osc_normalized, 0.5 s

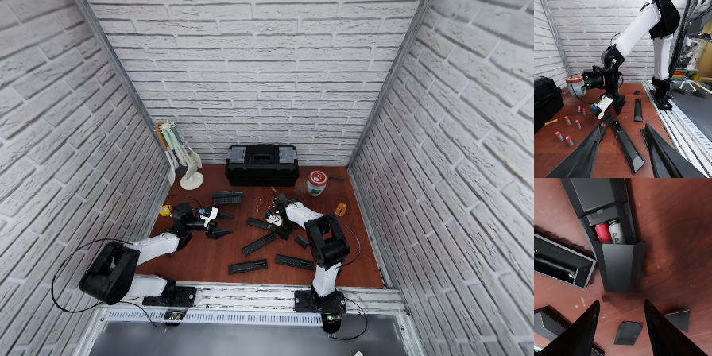R 286 -177 23, 1 1 -100, 86 -52 1, 59. L 233 61 207, 3 -100 -4, -100 -3 1, 60. Camera -112 -102 932, 63 2 -77, 3 -100 -1

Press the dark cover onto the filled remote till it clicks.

[0.039, 0.066, -0.009, 0.000, 0.000, 0.000, -0.28, 0.000, 0.000, 0.000, 0.000, 0.000, 0.000, -0.28]
